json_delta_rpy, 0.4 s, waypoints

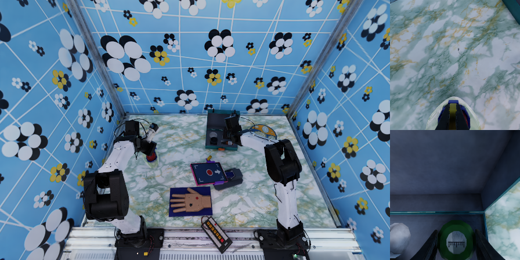R 545 -139 62, 71 -5 -70, -9 -100 -2, 45. L 391 288 130, 50 -29 -82, -50 -87 0, 8. Camera -119 67 883, 64 0 -77, 1 -100 0

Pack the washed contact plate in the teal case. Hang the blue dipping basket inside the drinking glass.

{"right": {"position": {"x": -4.4, "y": -1.5, "z": -10.4}, "rotation": {"roll": -0.6, "pitch": 1.5, "yaw": 0.1}, "grip": 0.00}, "left": {"position": {"x": 0.9, "y": 0.1, "z": -1.0}, "rotation": {"roll": -0.2, "pitch": -0.3, "yaw": 0.3}, "grip": 0.00}}
